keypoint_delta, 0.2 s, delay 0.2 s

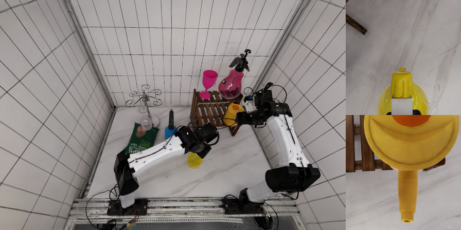R 400 605 484, -1 88 47, 100 -1 3, 75. L 155 649 344, 35 86 37, 68 3 -73, 13. Camera 894, 1 76 65, 100 -2 0

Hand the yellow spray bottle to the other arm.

R500500500496500500504500500 L526495517525493441564495432
